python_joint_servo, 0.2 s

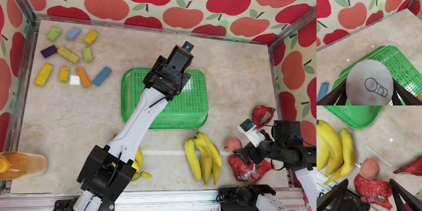R joints -3 60 45 -63 -10 -38, 193 -280 113, 21 17 -96, 57 -82 -2, 88. L joints -33 117 105 -37 0 1, 460 0 181, 54 -36 -76, -56 -83 -1, 75. Camera 149 194 849, 26 -19 -95, -5 -98 19
right.servo_j([-0.056, 1.052, 0.788, -1.099, -0.183, -0.656])
right.gripper.move(0.088)
left.servo_j([-0.582, 2.047, 1.832, -0.646, 0.003, 0.009])
left.gripper.move(0.075)

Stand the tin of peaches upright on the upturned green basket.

right.servo_j([0.013, 1.128, 0.626, -0.876, -0.110, -0.483])
right.gripper.move(0.089)
left.servo_j([-0.595, 2.067, 1.777, -0.568, -0.006, 0.002])
left.gripper.move(0.033)
